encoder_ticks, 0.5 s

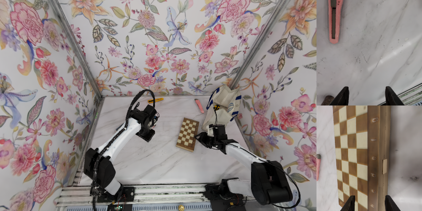R joints 4 77 33 -10 -24 41, 304 -206 59, 50 45 -74, -28 -72 -63, 41. L joints -32 94 88 -77 0 3, 268 137 169, 9 -7 -99, -57 -82 1, 49. Camera -89 79 899, 63 -2 -77, -2 -100 1
2095,2929,2425,1936,1772,2516,41,1682,3123,3050,1166,2049,2085,49

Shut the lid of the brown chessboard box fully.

2087,2734,2517,1649,1769,2508,60,1682,3123,3050,1166,2049,2085,48
